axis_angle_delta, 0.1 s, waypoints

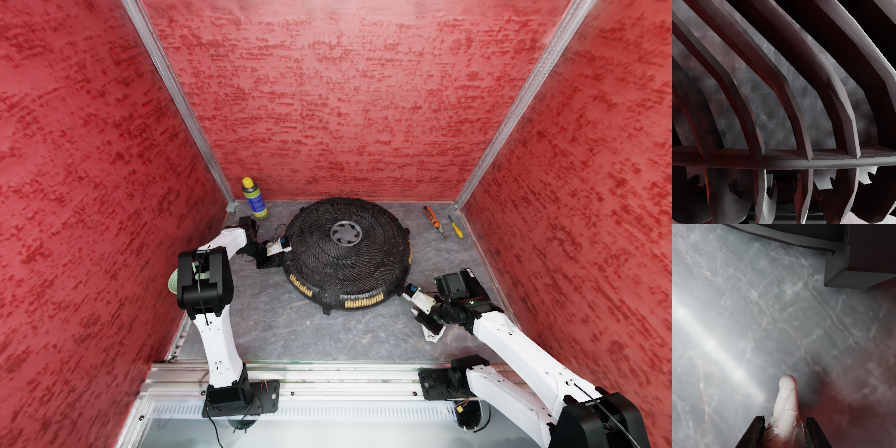R 184 -251 41, 24 22 -95, 69 -72 1, 20. L 430 251 17, 9 -48 -87, -98 -21 2, 27. Camera -25 52 797, 63 -4 -77, -6 -100 1

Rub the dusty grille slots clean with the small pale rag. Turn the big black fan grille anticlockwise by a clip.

right position: 2.1 -0.7 2.1; rotation: -0.05 -0.18 0.98 5.7; gripper: 0.0
left position: -0.1 -0.1 -0.6; rotation: -0.90 0.41 0.13 0.6; gripper: 1.0
